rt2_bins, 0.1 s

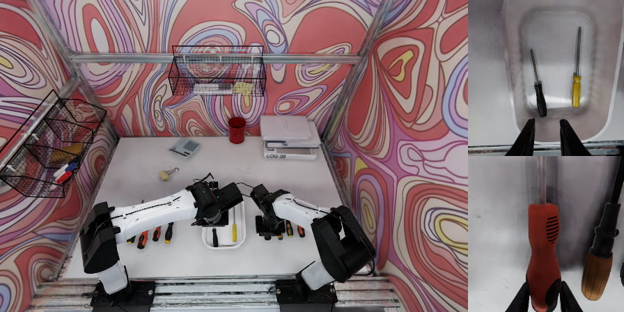R 194 -196 28, -4 -2 -100, -1 -100 2, 29. L 210 1 130, 26 -2 -97, 0 -100 2, 24. Camera -122 -57 883, 64 -1 -77, -1 -100 0

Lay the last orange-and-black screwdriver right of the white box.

0 128 128 128 128 128 128 255 128 128 128 128 128 128 189
